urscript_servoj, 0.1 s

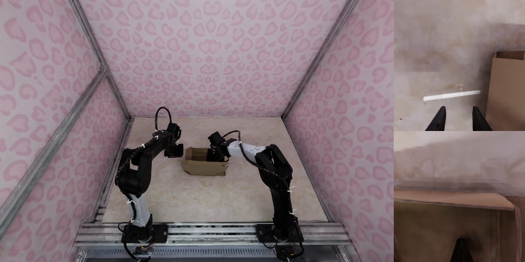R joints 35 124 85 -31 -8 41, 378 -12 16, 19 31 -93, -5 -95 -32, 0. L joints -16 109 77 -45 8 -15, 382 178 66, 18 -18 -97, -2 -98 18, 30. Camera -113 73 892, 63 0 -77, 0 -100 0
servoj([0.6025, 2.1598, 1.4861, -0.5450, -0.1365, 0.7153]) # right
rq_move(255) # right
servoj([-0.2708, 1.8969, 1.3436, -0.7797, 0.1321, -0.2687]) # left
rq_move(171) # left

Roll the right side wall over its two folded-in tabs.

servoj([0.6079, 2.1689, 1.4688, -0.5450, -0.1342, 0.7132]) # right
servoj([-0.3049, 1.9499, 1.3056, -0.7071, 0.1574, -0.2820]) # left
rq_move(172) # left
